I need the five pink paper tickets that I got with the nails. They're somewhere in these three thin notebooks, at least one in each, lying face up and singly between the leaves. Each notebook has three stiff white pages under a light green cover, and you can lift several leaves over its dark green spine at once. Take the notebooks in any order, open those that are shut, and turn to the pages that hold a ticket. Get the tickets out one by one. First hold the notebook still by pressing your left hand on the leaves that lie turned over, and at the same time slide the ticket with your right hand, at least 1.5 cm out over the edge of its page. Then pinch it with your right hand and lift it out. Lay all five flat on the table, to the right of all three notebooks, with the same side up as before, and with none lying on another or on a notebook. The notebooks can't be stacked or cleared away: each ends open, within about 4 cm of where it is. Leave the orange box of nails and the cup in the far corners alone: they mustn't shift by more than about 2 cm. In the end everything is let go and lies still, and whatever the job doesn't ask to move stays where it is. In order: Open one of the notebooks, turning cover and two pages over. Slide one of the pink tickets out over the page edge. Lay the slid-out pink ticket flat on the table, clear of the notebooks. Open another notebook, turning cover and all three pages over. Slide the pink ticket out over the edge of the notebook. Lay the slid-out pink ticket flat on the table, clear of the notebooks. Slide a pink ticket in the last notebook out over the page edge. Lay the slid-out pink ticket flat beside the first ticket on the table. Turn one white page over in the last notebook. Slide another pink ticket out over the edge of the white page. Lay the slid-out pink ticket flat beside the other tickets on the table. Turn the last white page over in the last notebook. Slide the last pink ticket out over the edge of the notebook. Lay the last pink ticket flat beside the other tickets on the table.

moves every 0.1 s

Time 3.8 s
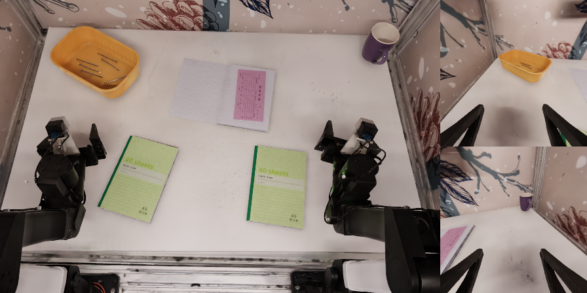C567 R588684340525520595596507474087 L419687340483525595599502517086

R487501495494497505460 L493498497494499499460
R473502490489494510460 L486496494487499497460
R461501486487492513478 L481491492485499496460
R457505484485493514500 L479491492484499496460
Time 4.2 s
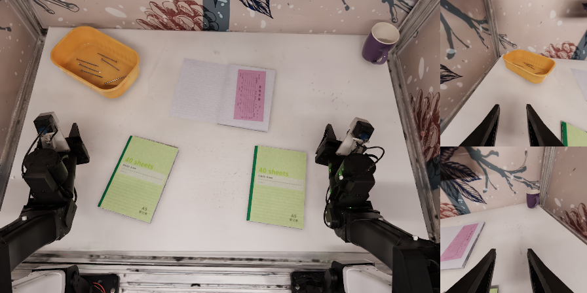C567 R580681337516526595597513481046 L414682339481530593598501519028

R457515483482494513500 L481505488480500495462
R472518485484498509500 L489516488481501496482
R475515485485499509500 L488514487482502496500
R473510484486500509500 L486509487483502496500
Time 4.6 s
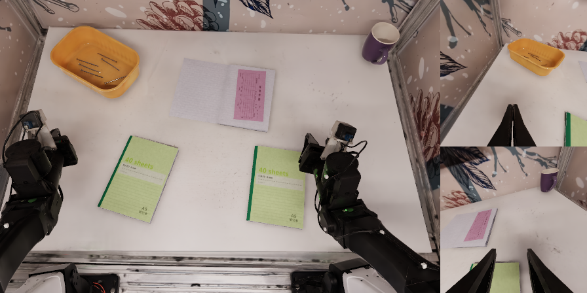C567 R567686332505542591597521486046 L408685336482547587598500521000

R464503484487498510500 L480500488485501497500
R474499489491500508500 L487496492490502498500
R477501488490501508500 L489500491489503498500
R474503485489501509500 L487504489487503498500
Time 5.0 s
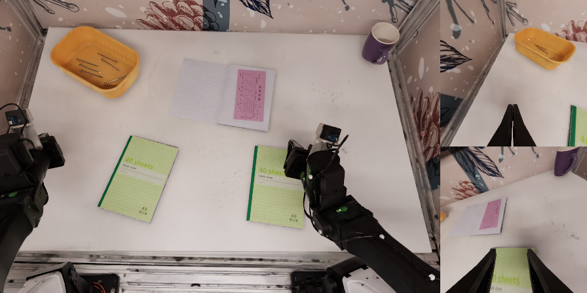C567 R556687328496551586595527488046 L402685333483557580598499522000

R464500483489498510500 L481501489486502498500
R474496488492500508500 L486500492490502498500
R475497489492501508500 L491504492490503498500
R473498488491500509500 L493507492489503497500
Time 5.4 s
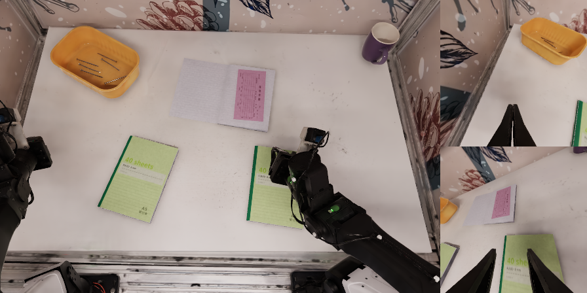C567 R545688323486559580593535490046 L397685330483565574597499523000

R464498485489498510500 L490505493489502498500
R473498489491500508500 L491500496492502499500
R471500488490499508500 L496499497495502499500
R468501486489498509500 L499499498497502499500
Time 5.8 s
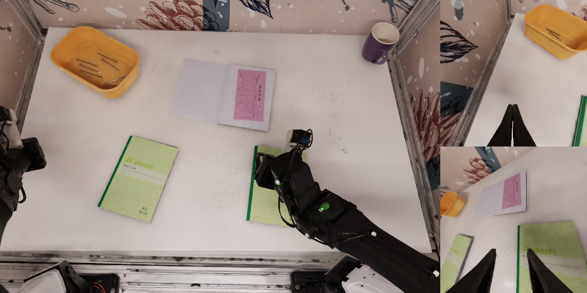C567 R535688319479564573591541490046 L395687329485571569597499522000

R460501484488496511500
R469499488491498509500 L499497501
R469499488491498509500 L498496502
R466499487490498509500 L498496502
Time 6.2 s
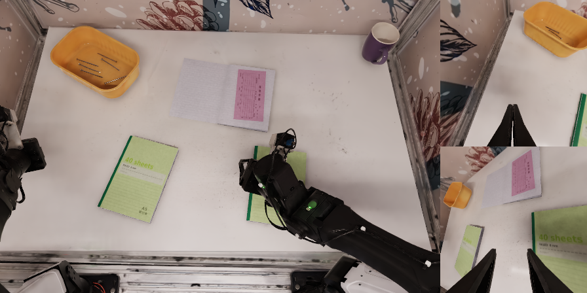C567 R525689315470569566587548490046 L395686329486572568598499522000

R457498484489496511500 L499497501
R467497488491497509500
R467497488491497509500
R465498487490497510500
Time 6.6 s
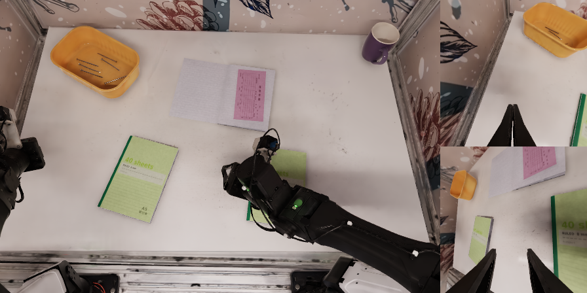C567 R514689311460572557583554489046 L395686329486572568598499521000

R456498484488495511500
R466497487491496509500
R465497489491497510500
R461498489490496511500
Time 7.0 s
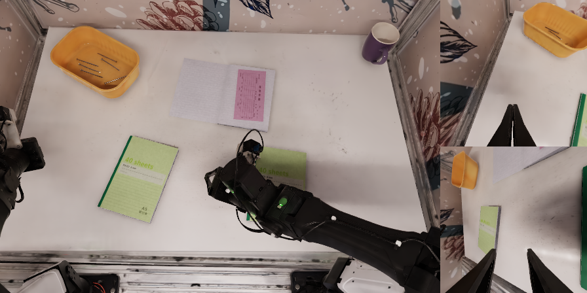C567 R504691306452574547579559487046 L395686329486572568598499521000

R452499488489495512500
R461496492492496510500
R461499496492496512500
R463503499493496512500
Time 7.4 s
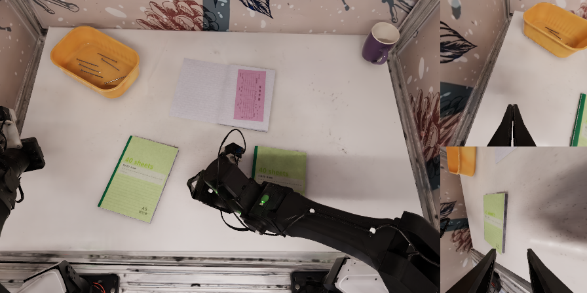C567 R493693303444575537575564484046 L395686329486572568598499521000

R461507501492495512500
R464506501493496511500
R471497502496497510500
R475495504497497510500
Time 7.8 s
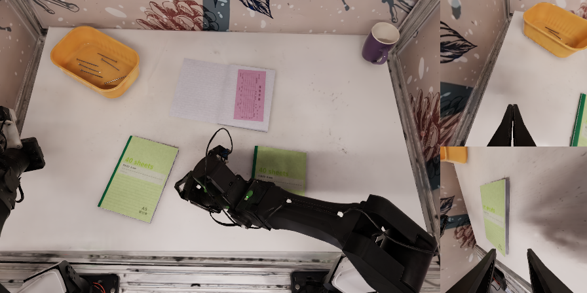C567 R485698303438574528571567480046 L395686329486572568598499521000

R478496504498497509500
R480499505498497508500
R483500505498498506500
R484498506498498506500
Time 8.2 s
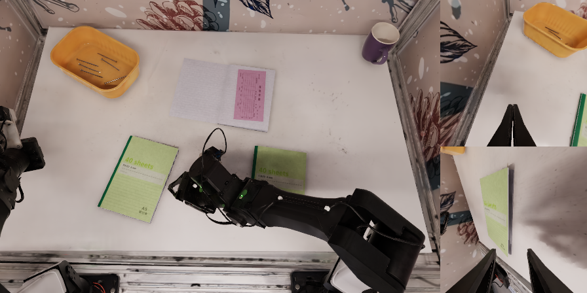C567 R481700302434572524569570480046 L395686329486572568598499521000

R485497508498499506500
R486498508498499506500
R488499508499499506500
R490498507500500505500
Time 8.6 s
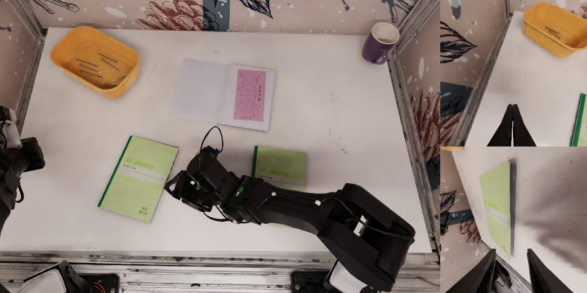C567 R479702303432570521567571479046 L395686329486572568598499521000

R492496507500500504500
R494495506
R495495506
R495496506
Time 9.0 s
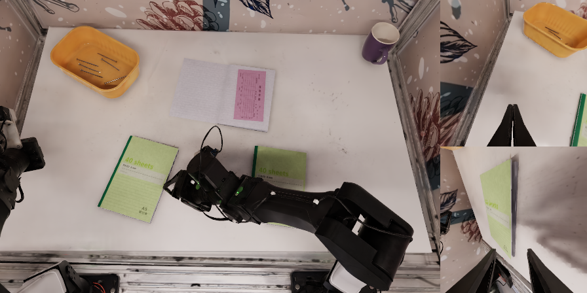C567 R478702303431569520566572479046 L395686329486572568598499521000

R495496506
R496496506
R498497504
R499499502
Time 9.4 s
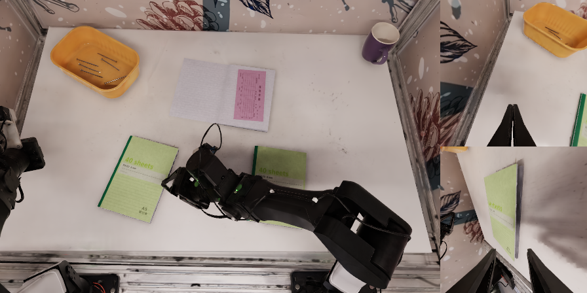C567 R477700305430568521564574479046 L395686329486572568598499521000

hold
hold
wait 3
R493504501
R488508502
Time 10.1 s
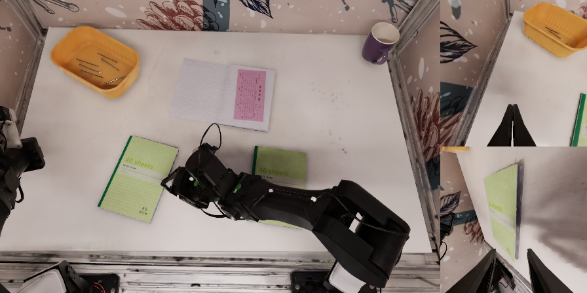C567 R476701305430568521564574479046 L395686329486572568598499521000

R485510503501501500500
R487509502
R488506499
R490502500
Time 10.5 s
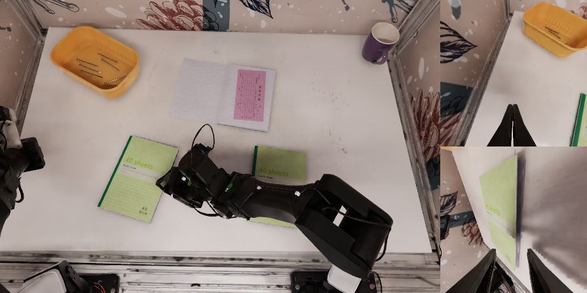C567 R473705306430568521564573478046 L395686329486572568598499521000

R491502501
R491502502
R491503501
R491503501
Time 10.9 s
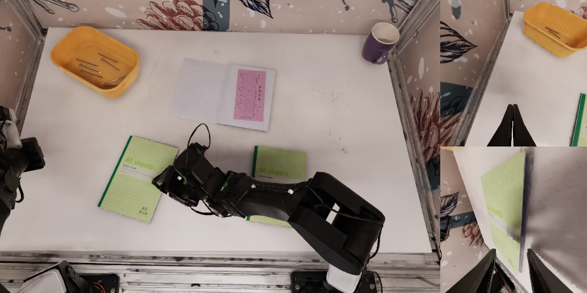C567 R470705307429567521564574478046 L395686329486572568598499521000

R493503500
R495502499
R498502498
R499501498
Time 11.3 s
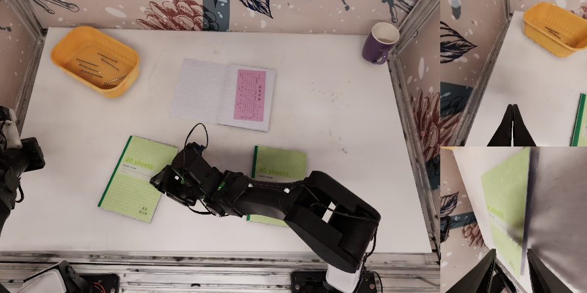C567 R469705308429567521564574478046 L395686329486572568598499521000

R499501498
R499501498
R499501498
hold
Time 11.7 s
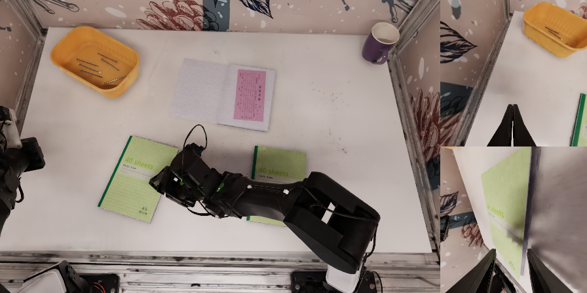C567 R469705307429567522564574479046 L395686329486572568598499521000

hold
hold
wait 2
R497501499
R494501500
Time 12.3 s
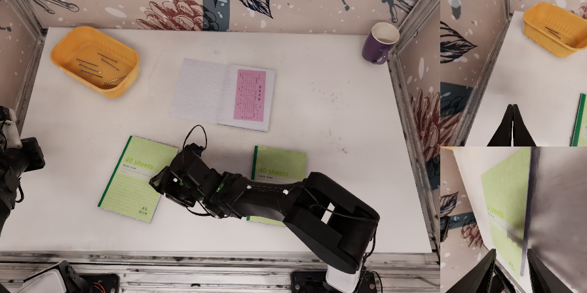C567 R468706307430568522564574479046 L395686329486572568598499521000

R492501501
R491499502
R494499502
R495499501
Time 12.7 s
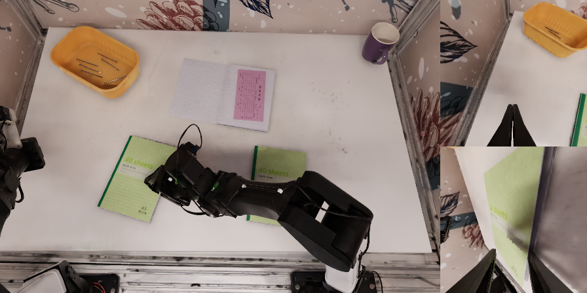C567 R466705308429567523563575480046 L395686329486572568598499521000

R495500500
R497501500
R499502499
R502503498
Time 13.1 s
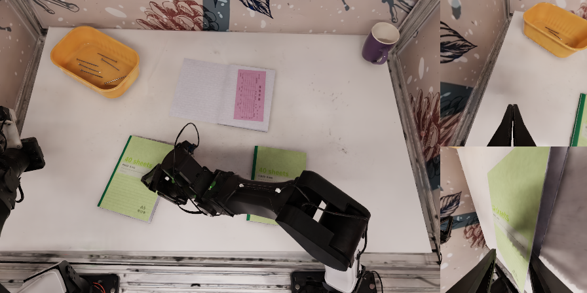C567 R464704308429566523563575480046 L395686329486572568598499521000

R503503498
R502503498
R502503498
R501502499
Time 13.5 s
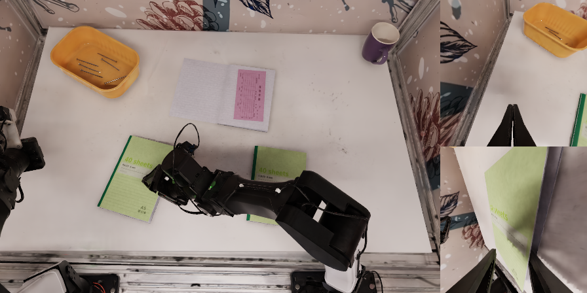C567 R464705308429567522564574479046 L395686329486572568598499521000

hold
hold
hold
hold
R498497501
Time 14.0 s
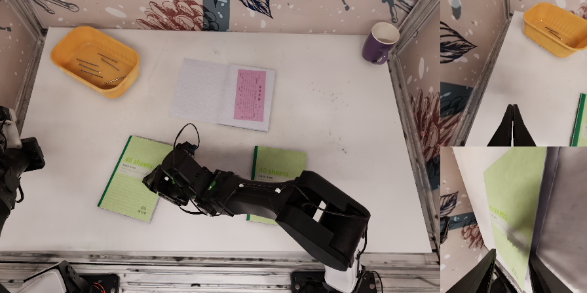C567 R465705308430568522564574479046 L395686329486572568598499521000

R496494502
R494488502
R494484502
R492477502
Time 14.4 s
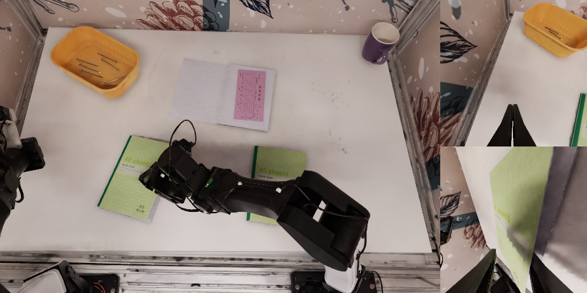C567 R462702309430568522564574479046 L395686329486572568598499521000

R490471502
R485463504502502501500
R481458505504504502500
R483461505504504502500
